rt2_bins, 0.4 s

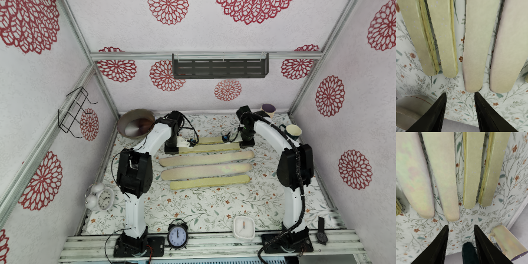R 441 -178 108, 21 -1 -98, 97 8 21, 45. L 420 185 93, 19 4 -98, -98 -2 -19, 46. Camera -119 70 892, 63 -2 -77, -3 -100 0

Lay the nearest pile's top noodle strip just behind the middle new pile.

0 44 128 121 128 157 130 121 42 122 122 125 157 130 132
